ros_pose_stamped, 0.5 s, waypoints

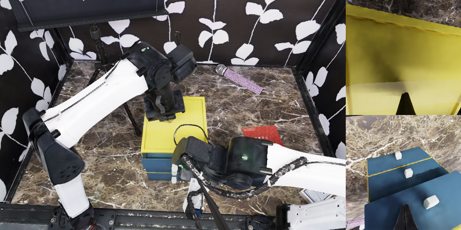R 117 -14 189, 36 32 -88, 3 93 35, 0. L 247 47 237, 13 -14 -98, 17 -97 16, 0. Camera -123 23 777, 58 2 -82, 4 -100 1
right_pose: {position: {x: 0.1165, y: -0.0140, z: 0.1894}, orientation: {x: 0.047, y: 0.967, z: 0.175, w: 0.179}}
right_gripper: {position: 0.0000}
left_pose: {position: {x: 0.2471, y: 0.0467, z: 0.2372}, orientation: {x: 0.991, y: 0.091, z: 0.059, w: 0.078}}
left_gripper: {position: 0.0000}

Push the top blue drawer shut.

right_pose: {position: {x: 0.1366, y: -0.0146, z: 0.1829}, orientation: {x: 0.012, y: 0.969, z: 0.164, w: 0.183}}
left_pose: {position: {x: 0.2367, y: 0.0581, z: 0.2120}, orientation: {x: 0.995, y: 0.090, z: 0.030, w: 0.041}}
